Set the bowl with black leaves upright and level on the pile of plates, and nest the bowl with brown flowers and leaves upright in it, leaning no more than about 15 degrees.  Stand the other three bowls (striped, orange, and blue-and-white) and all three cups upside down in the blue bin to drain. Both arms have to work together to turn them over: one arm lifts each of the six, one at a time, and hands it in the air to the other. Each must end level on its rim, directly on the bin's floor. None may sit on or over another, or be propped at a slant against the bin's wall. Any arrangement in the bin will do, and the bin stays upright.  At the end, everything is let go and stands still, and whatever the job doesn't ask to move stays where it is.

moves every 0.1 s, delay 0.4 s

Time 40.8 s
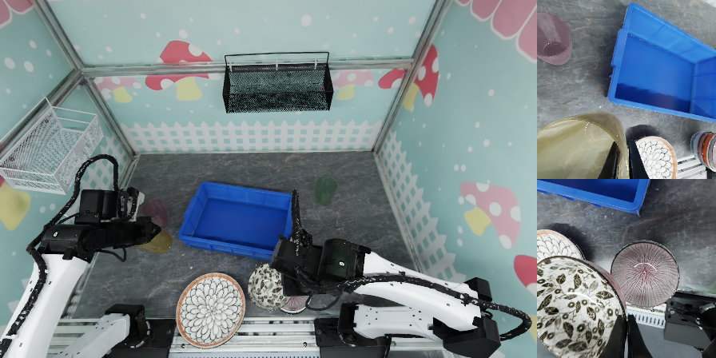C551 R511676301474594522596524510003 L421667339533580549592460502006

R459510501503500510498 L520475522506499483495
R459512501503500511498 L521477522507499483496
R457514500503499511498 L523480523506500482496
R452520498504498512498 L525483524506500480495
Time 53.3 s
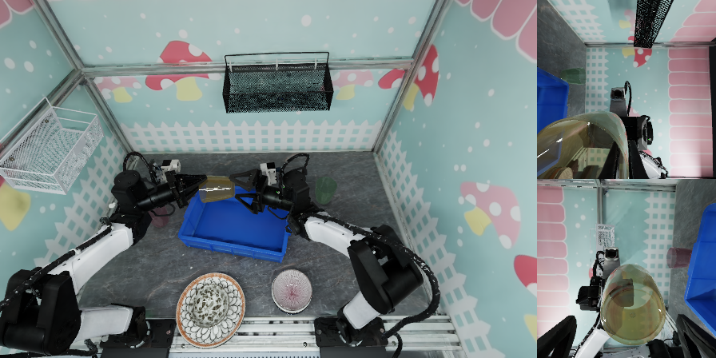C551 R471653365406502534503600504092 L453648369588502547503400500005

R491506504498498499487
R494505505498499499487
R496505504499499499493
R496505505
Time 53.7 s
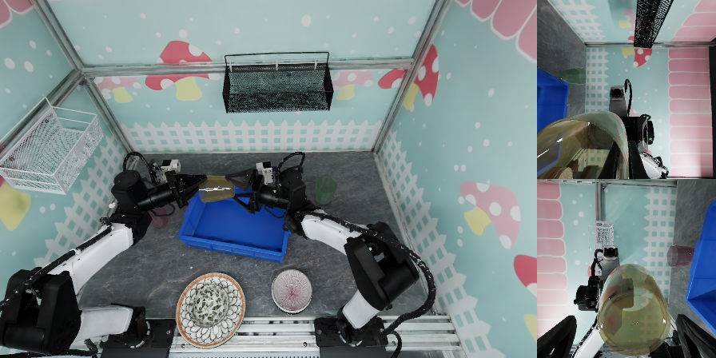C551 R468654365405502531504600504092 L453648369588502547503400499005

R496505505
R496505505
R497505503498500499488
R498504501499500499488
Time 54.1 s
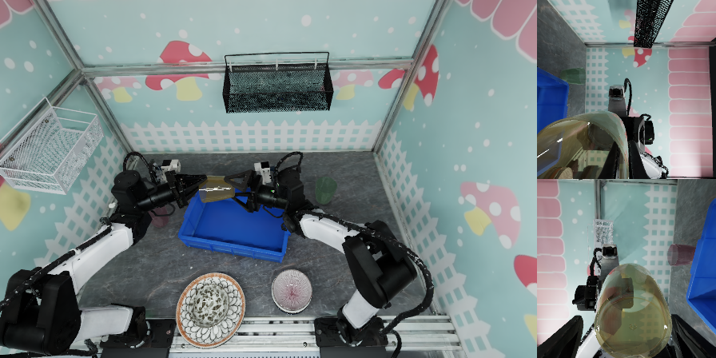C551 R468654365405502531504600504080 L453648369588502547503400499005

R499502501499500500493
hold
hold
hold
